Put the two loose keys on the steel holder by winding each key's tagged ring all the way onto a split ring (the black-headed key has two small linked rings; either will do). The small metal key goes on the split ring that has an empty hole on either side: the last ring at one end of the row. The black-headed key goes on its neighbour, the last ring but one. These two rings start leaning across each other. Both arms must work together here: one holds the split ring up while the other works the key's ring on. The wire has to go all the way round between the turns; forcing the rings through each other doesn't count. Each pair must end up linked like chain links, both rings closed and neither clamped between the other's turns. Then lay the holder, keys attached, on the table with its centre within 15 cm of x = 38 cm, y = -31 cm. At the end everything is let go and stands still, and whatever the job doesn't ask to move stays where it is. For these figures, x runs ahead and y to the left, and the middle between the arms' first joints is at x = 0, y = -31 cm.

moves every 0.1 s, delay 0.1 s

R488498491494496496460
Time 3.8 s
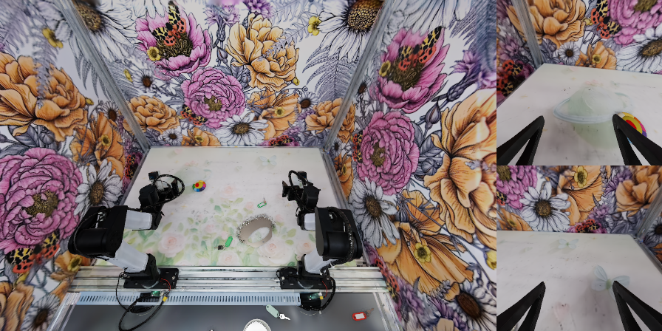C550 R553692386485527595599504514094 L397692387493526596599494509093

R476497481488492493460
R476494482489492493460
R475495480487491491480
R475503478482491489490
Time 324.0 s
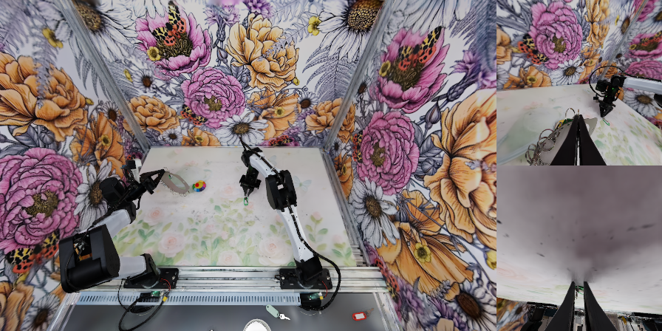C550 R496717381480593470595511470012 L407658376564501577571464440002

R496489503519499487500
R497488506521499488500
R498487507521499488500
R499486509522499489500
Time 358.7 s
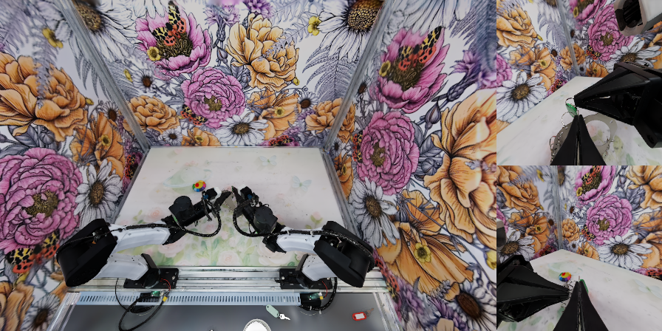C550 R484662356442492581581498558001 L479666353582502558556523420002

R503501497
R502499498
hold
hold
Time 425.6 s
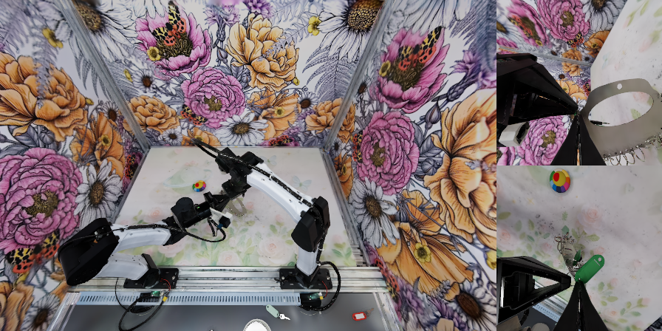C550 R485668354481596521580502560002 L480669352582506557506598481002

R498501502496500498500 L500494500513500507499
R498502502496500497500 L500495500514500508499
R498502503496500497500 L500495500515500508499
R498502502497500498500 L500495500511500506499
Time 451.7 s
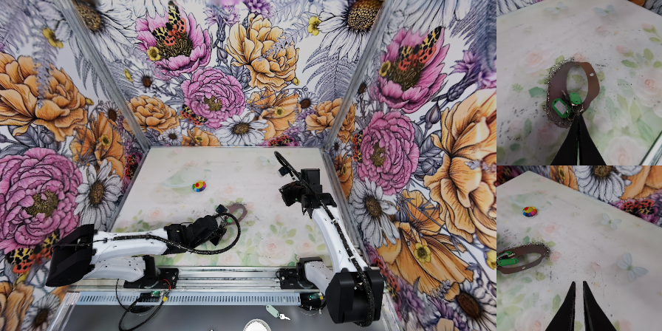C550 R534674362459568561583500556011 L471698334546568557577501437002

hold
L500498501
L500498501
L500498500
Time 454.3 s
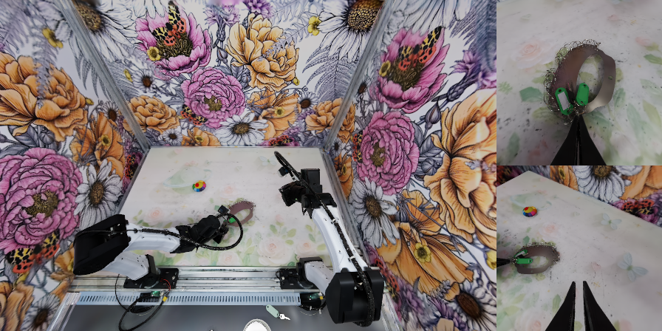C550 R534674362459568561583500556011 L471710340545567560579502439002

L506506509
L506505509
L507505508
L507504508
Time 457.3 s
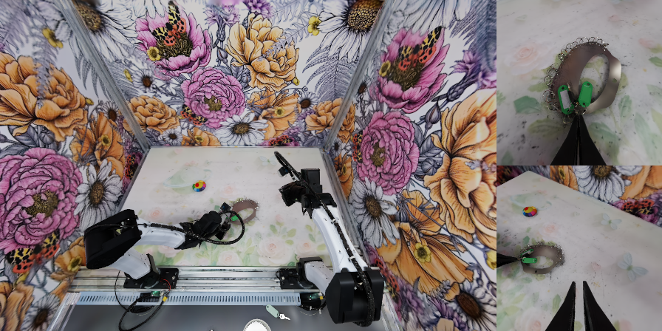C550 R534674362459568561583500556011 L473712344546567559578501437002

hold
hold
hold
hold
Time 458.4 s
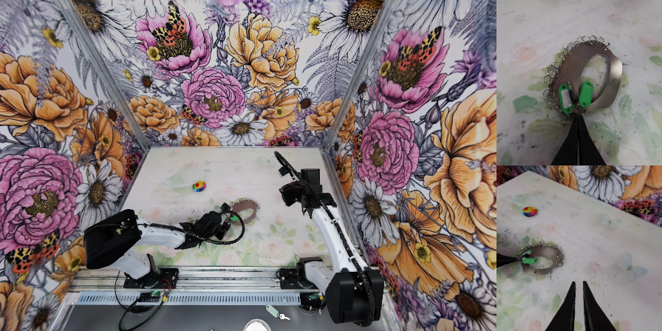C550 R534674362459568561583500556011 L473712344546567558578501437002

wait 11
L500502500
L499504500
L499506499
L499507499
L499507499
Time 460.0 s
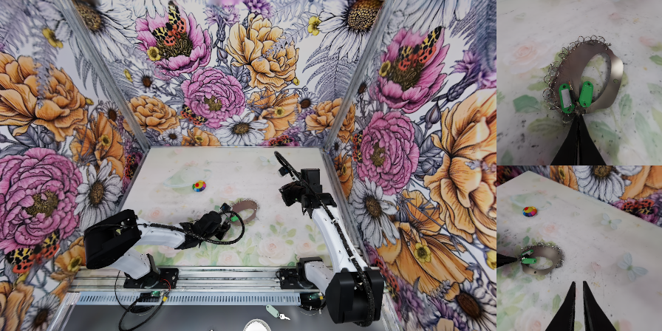C550 R534674362459568561583500556011 L473712344546567558578501437002

L498507499
L498507499
L498507499
L498507499
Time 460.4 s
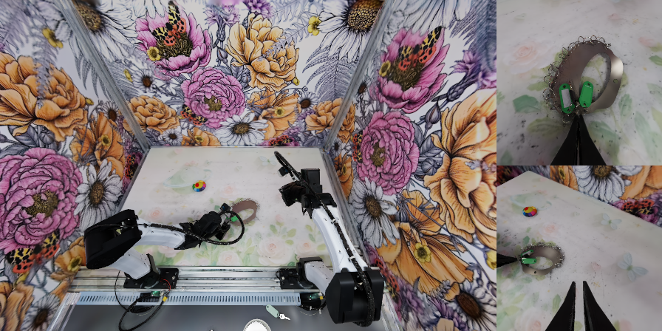C550 R534674362459568561583500556011 L473712344546567558578501437002

L498507500
L498506499
L498506499
L498505498
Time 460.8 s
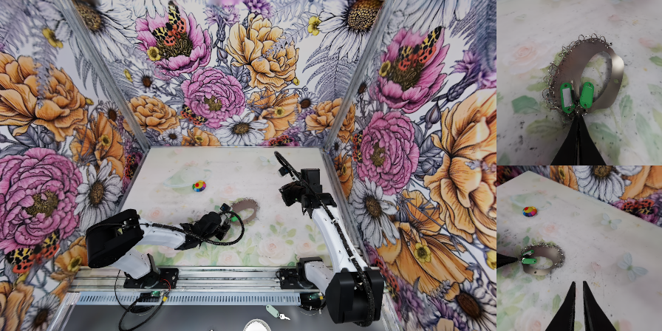C550 R534674362459568561583500556011 L473713344547566559578501437002

L497504499
L497504499
L497504498
L498504498
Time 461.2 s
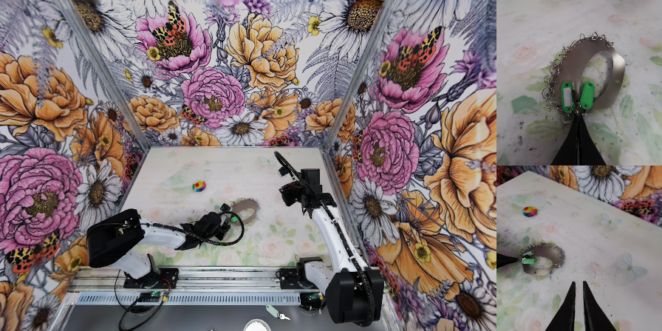C550 R534674362459568561583500556011 L473713344547566559578501437002

L498503498
L497504499
L498503499
L498503499
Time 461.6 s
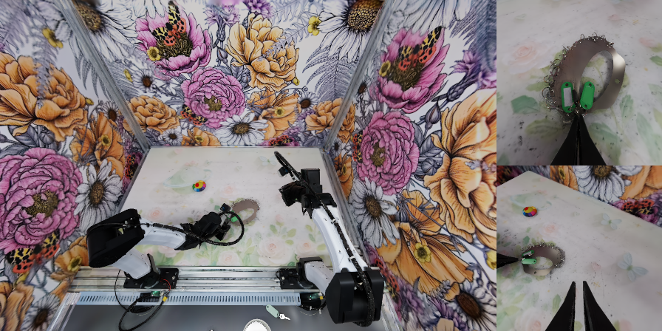C550 R534674362459568561583500556011 L473713344547566559578501437002

L498503498
L498502499
L499502499
L499502499
L499502499
L499502499
L499502499
L499502499
L499502499
L499502499
L499502499
L499501499
L499501499
L499501500500500500514
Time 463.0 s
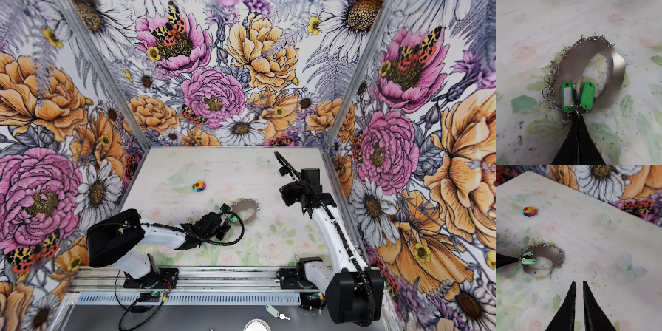C550 R534674362459568561583500556011 L473713344547566559578501437002

L499501500500500500511
L499500500500500500508
L508487506504500496500
L507488506504501496500
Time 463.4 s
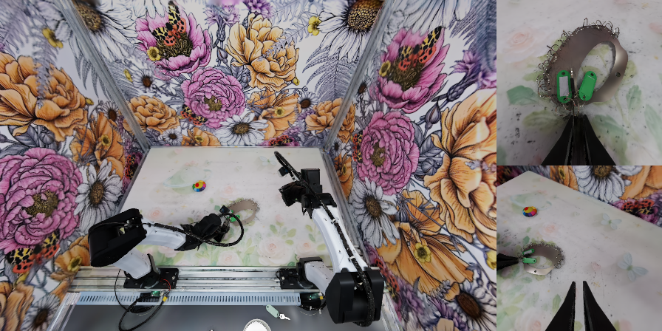C550 R534674362459568561583500556011 L471717342544570556578501438013

L507488505504501496500
L507489505504501497500
L508489504504501496500
L507489505504500497500
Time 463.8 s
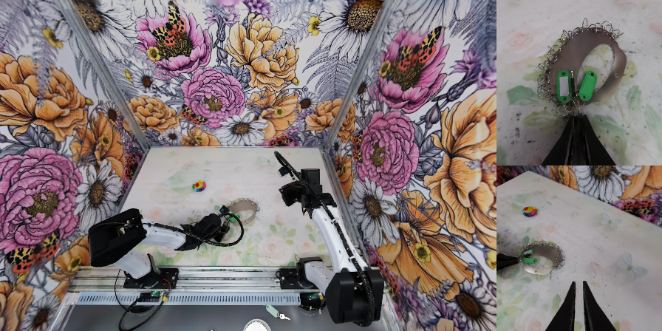C550 R534674362459568561583500556011 L471717342544570556578501438013

L507489505503500497500
L507489505503500496500
L506489505503500496500
L506490505503500496500
L506490505503500497500
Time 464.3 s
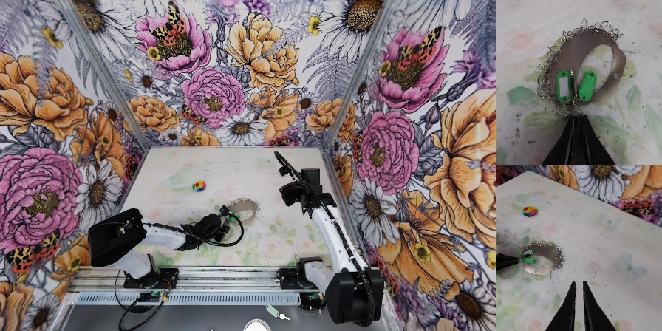C550 R534674362459568561583500556011 L471717343544570557578502437013

L505492504502500497500
L503494503
L501497502
hold
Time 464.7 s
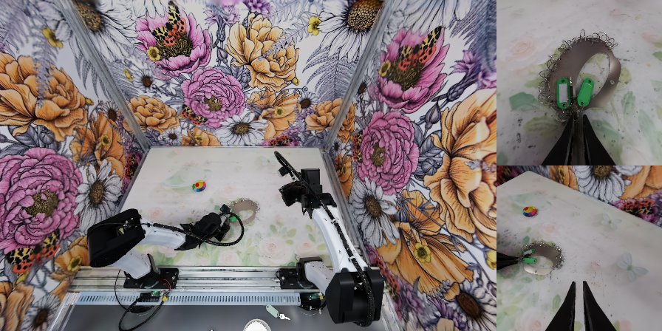C550 R534674362459568561583500556011 L473714344546567558578501437013

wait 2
L498498497
L497494495
L493488491
L489485488
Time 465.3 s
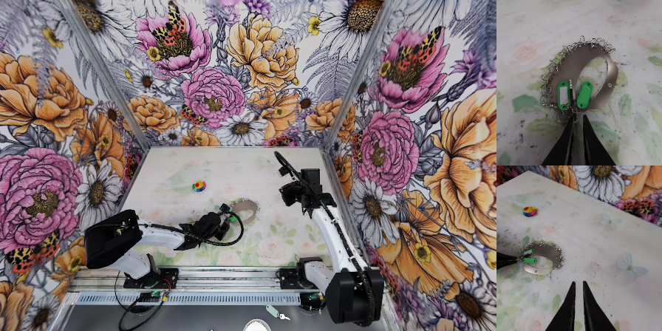C550 R534674362459568561583500556011 L473712344548565559578500437013

L485481484498499504500
L482479482497499505500
L484489486496498506500
L487500492496498506500
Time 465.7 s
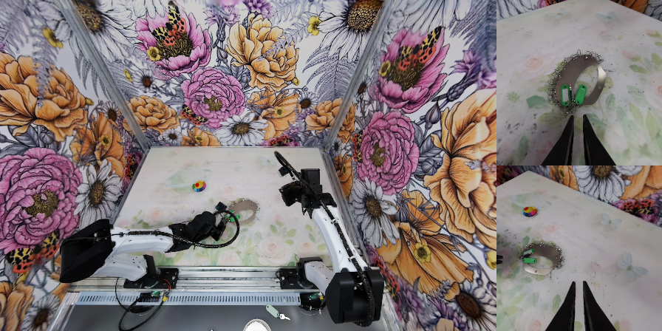C550 R534674362459568561583500556011 L472701340551562560577499436013

L489513495495497507500
L490515496496498506500
L493512497497498505500
L494510497497498504500
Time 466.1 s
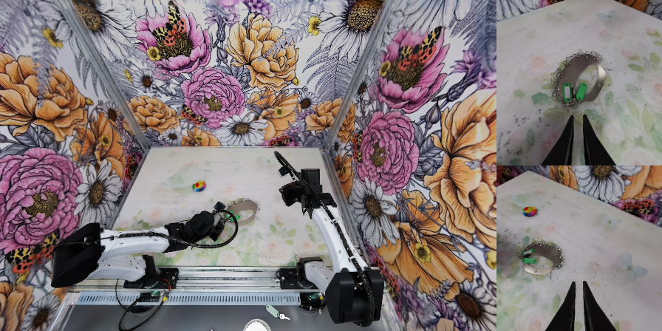C550 R534674362459568561583500556011 L470700339549564559577500436013

L495509498497498503500
L497507499498499502500
L499504500
L500502500
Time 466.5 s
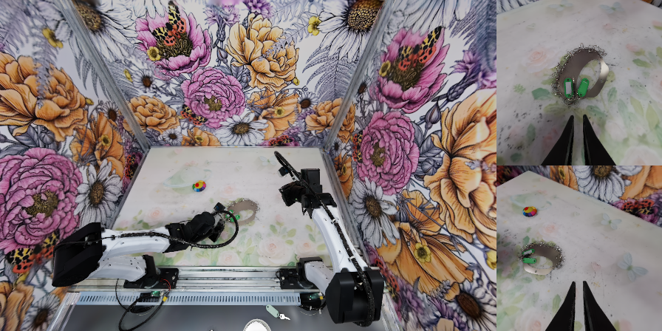C550 R534674362459568561583500556011 L469702339546567558578501437013

hold
hold
hold
hold
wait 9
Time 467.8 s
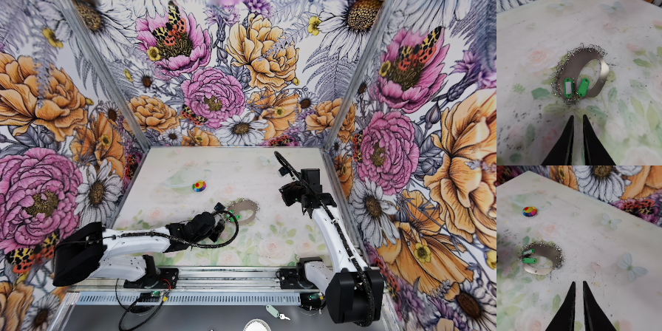C550 R534674362459568561583500556011 L469702339546567558578501437013

done
